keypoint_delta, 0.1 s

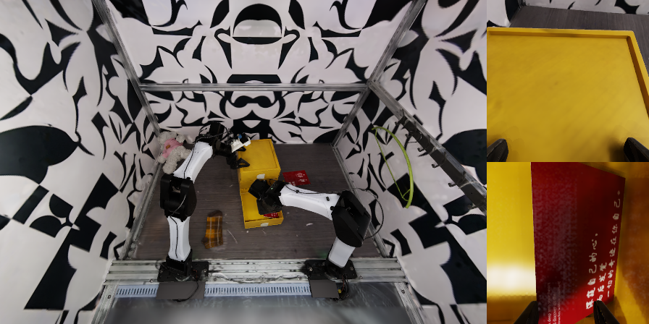R 126 820 378, 4 97 25, 99 -7 15, 41. L 19 659 565, 83 55 14, 16 0 -99, 89. Camera 894, 1 78 63, 100 -2 0

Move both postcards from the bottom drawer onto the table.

R522477503534503501519492497 L498512501496507494493511502
